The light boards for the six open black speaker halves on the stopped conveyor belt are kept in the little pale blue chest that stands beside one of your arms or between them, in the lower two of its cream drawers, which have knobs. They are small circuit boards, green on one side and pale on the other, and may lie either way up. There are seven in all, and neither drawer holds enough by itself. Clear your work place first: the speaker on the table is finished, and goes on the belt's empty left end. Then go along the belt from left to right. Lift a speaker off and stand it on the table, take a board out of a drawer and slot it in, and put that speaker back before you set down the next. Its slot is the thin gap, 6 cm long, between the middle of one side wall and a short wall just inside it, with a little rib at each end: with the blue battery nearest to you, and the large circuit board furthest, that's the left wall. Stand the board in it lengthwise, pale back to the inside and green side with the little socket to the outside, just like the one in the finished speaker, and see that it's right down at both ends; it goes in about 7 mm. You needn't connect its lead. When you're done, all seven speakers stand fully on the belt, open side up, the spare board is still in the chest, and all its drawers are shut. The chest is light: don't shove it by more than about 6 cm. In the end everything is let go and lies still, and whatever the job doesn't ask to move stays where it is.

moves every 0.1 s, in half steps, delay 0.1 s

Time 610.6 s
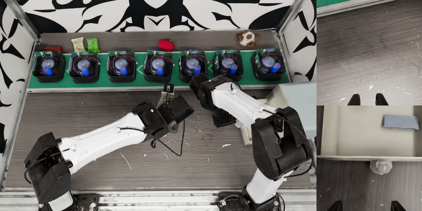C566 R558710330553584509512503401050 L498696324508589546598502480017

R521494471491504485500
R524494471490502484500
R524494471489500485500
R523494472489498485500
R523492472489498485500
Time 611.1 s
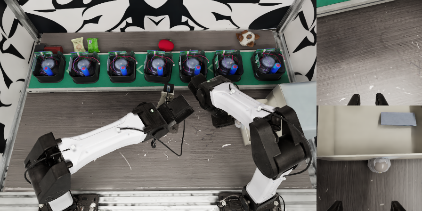C566 R558711329553584508509504400050 L498696324508589546598502480017

R520492475490498487500
R517492483493498486500
R512492492498498490500
R508496496499498494500
R506498499
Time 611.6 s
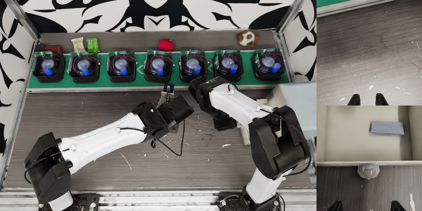C566 R560710326558581505510499400050 L498696324508589546598502480017

hold
hold
hold
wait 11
R506508502
R513518503
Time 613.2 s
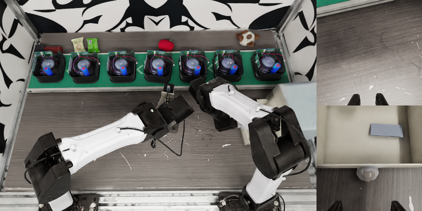C566 R561710326559581505510499401050 L498696324508589546598502480017

R524534502
R533544504500498500500
R535546508
R531544513
R536536516506496492500
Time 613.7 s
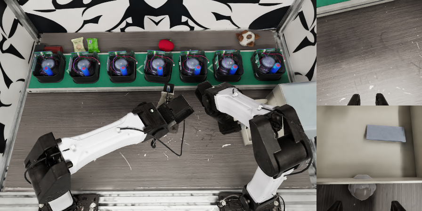C566 R566717325558581503510497401050 L498696324508589546598502480017

R543532517505496484500
R559522517505498468500
R573516516504498457500
R584510514505498447500
R591504512506498443500
